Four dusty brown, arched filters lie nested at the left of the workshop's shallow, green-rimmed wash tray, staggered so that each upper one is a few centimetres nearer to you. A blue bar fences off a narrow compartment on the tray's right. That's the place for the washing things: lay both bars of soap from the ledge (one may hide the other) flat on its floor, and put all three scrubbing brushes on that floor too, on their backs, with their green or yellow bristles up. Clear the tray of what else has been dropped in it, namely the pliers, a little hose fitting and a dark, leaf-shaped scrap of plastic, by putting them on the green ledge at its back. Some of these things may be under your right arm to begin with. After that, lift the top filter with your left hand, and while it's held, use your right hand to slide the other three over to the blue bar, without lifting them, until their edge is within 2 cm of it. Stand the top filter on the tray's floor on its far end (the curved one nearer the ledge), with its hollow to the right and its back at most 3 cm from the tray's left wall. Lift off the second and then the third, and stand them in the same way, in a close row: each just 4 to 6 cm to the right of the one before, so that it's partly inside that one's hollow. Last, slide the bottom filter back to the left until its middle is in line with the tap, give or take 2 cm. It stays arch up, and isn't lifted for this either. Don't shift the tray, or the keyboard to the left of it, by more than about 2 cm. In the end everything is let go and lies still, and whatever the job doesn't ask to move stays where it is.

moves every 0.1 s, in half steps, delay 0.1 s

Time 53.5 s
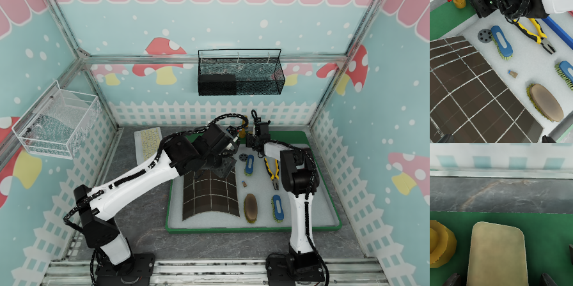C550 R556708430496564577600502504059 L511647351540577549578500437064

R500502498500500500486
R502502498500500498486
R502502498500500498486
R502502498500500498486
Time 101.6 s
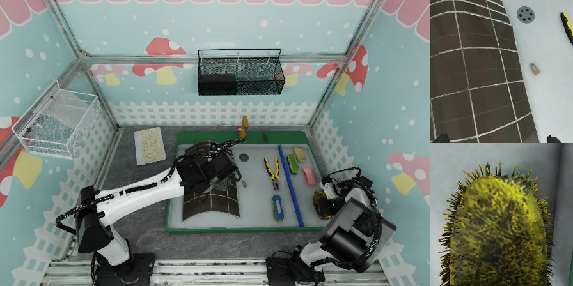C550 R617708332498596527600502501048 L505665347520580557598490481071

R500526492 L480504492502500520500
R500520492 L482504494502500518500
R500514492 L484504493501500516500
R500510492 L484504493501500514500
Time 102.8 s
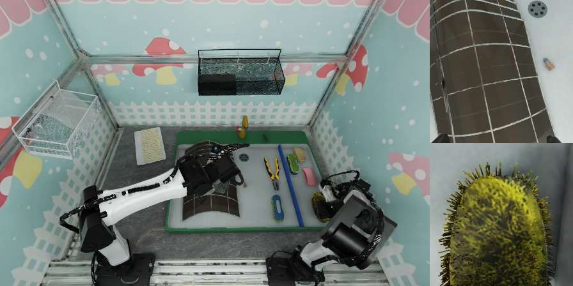C550 R617712331498596526600502501048 L502666346512581558598500480071

R498500498500500500521
R498500498500500500521
R498500500500500500515
R500498500
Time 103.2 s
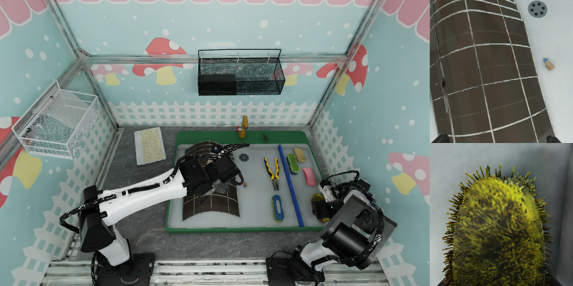C550 R617712331498597526600502501067 L502666346512581558598500480071

hold
hold
R500456498
R499416496
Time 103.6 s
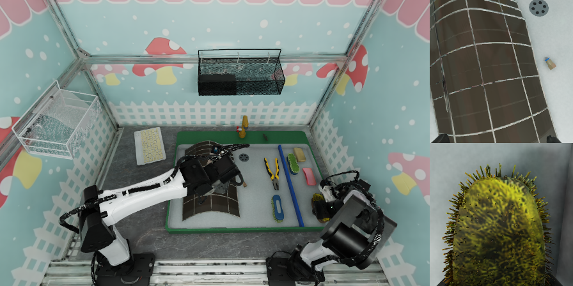C550 R617712331498597526600502501068 L502666345511581558598501480071

R481394498
R461392500503502497500
R427430493
R406460490493506508500
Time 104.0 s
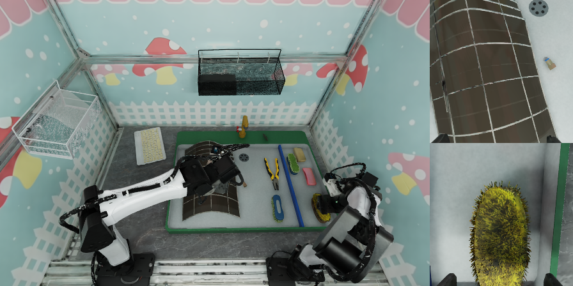C550 R615698331501596529600499502068 L502666345512581558598500480071

R410478491493510508500
R414488488493514506500
R415490488495514505500
R420488491497516503500
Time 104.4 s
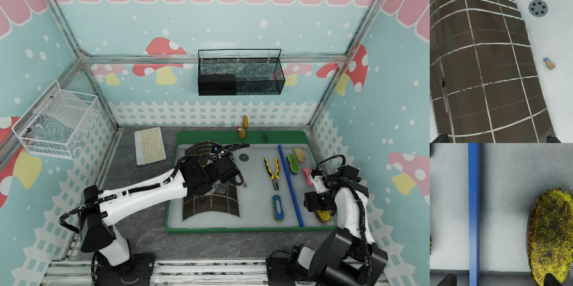C550 R600694332498596528600501505068 L502666345512581558598500480071

R421486493497516503500
R423488494497518503500
R429490493496518501500
R456494493498520500500
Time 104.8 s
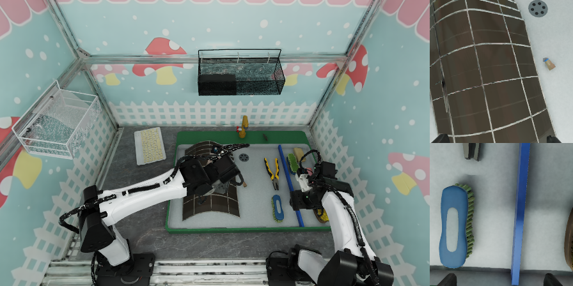C550 R585691332497596527600502505068 L502666345512581558598500480071

R468494493498520500500
R472494496500518500500
R471492498500514498500
R471490500500510498500
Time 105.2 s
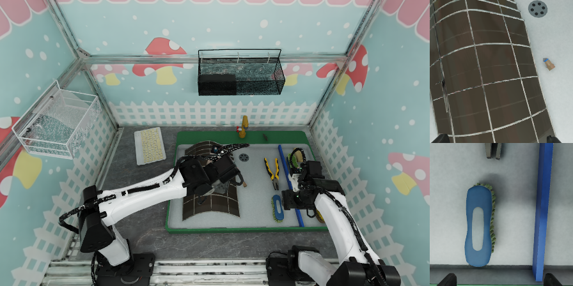C550 R577691331497597526600503501068 L502666345512581558598500480071

R480490500502512498500
R486488503504512499500
R487486505504510499500
R487486507504510499500
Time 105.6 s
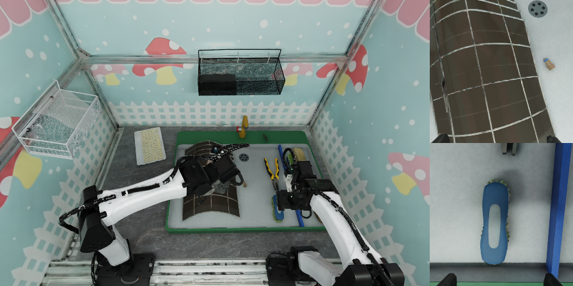C550 R573691330498597524600503499068 L502666345512581558598500480071

R485484507504508499500
R490484508506508499500
R496484511506506499500
R501484512505506497500
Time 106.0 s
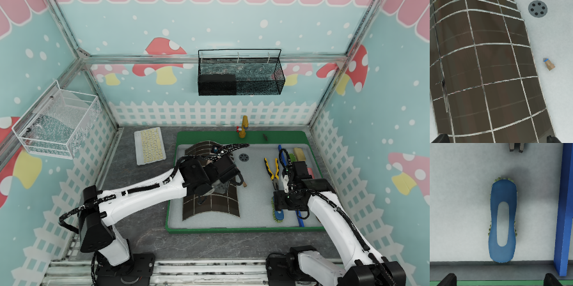C550 R571691330498597524600503498068 L502666345512581558598500480071

R501482512505504497500
R501482512506504499500
R501482512506504499500
R502488510506504499500
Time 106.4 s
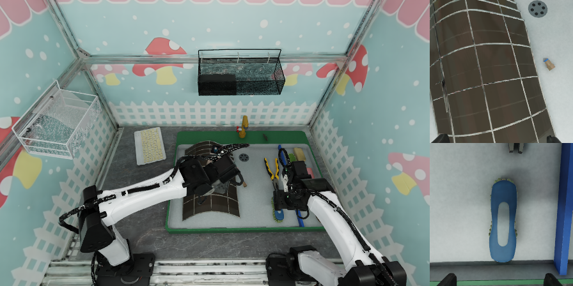C550 R571690330498597525600503497068 L502666345512581558598500480071

R501494506
R500496502
hold
hold
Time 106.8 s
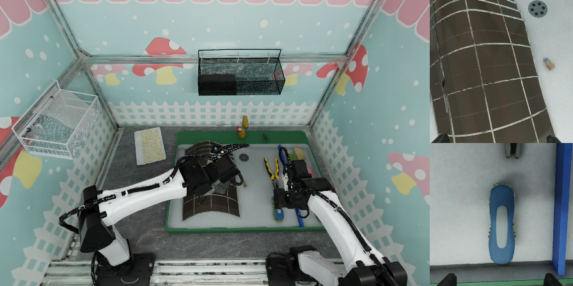C550 R571689331499597526600502495068 L502666345512581558598500480071

hold
R499528506
R501558512
R501582514
R503578512
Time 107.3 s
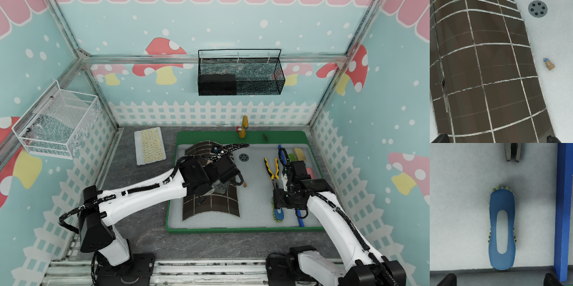C550 R571693332499596527600502495068 L502666345512581558598500480071

R502566518
R500554520
R499554516
R501550512
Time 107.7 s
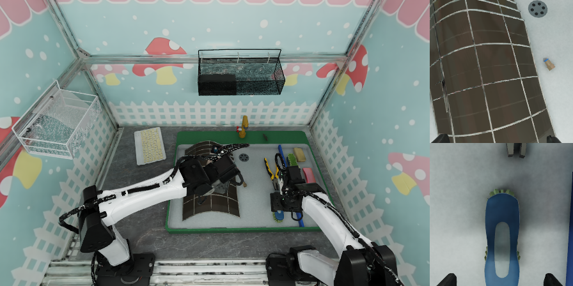C550 R571703333500597526600502495068 L502666345512581558598500480071

R500544510
R501538506
R501536504
R502534500
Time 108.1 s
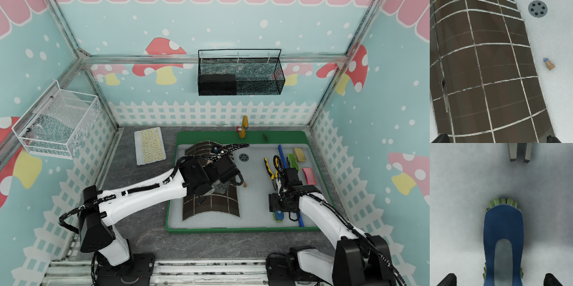C550 R571707335500596527600502495068 L502666345512581558598500480071

R502536500
R502536498
R503532495
R503524493
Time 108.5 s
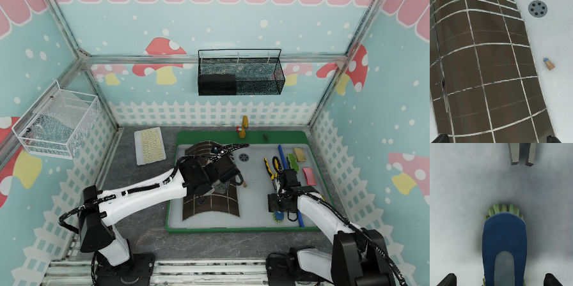C550 R571710336500596528600502495068 L502666345512581558598500480071

R502520491
R502518491
R504518489
R503520487
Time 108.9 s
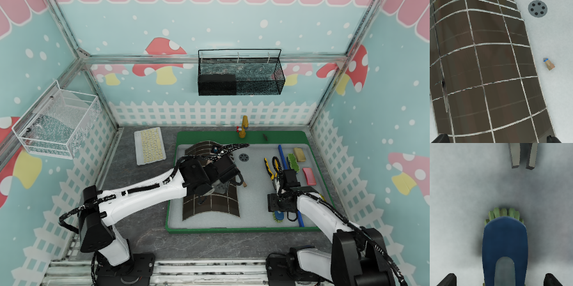C550 R571710337500596529600502495068 L502666345512581558598500480071

R502516489
R499510494
hold
hold
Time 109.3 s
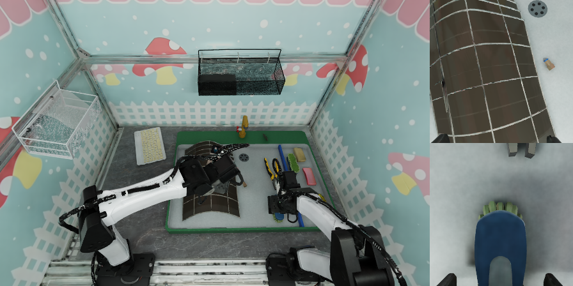C550 R571712335500596527600501495068 L502666345512581558598500480071

hold
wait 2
R500500498500500500493
R500500498500500500493
R500500498500500500486
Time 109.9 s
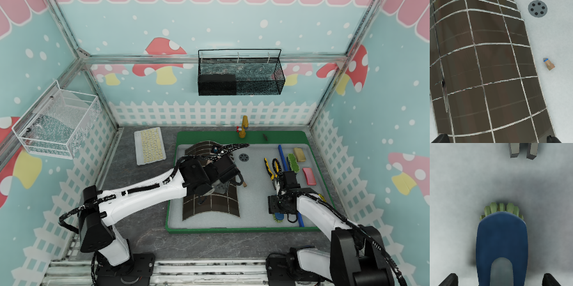C550 R571712335500596527600502496064 L502666345512581558598500480071

R500500500500500500486
R500500500500500500486
R500498500500500500486
R500500500500500500486
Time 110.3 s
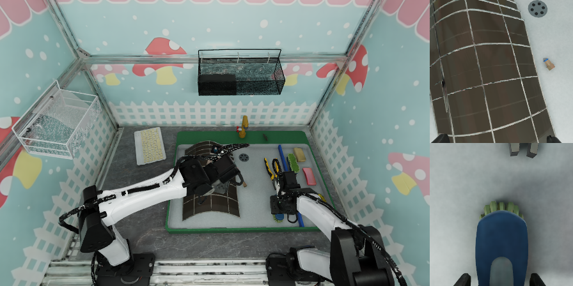C550 R571712335500596527600502496043 L502666345512581558598500480071

R500500500500500500486
R500498500500500500486
R500500500500500500493
R500498500500500500493
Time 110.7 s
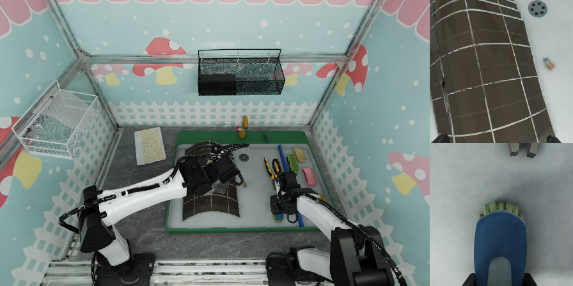C550 R571712335500596527600502496035 L502666345512581558598500480071

R487472505500502500493
R473444508
R449446519500508500490
R430456534504514499490
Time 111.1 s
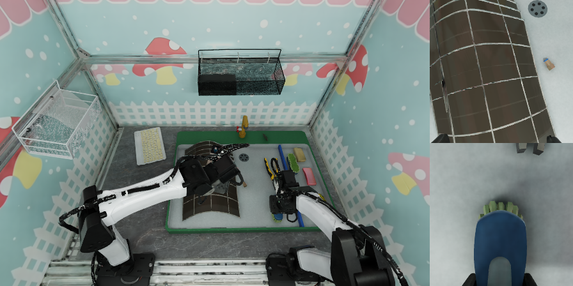C550 R569710335499597525600502497035 L502666345512581558598500480071

R424478535502520500490
R454492524499522496490
R459492529503524497490
R460490533505522497490
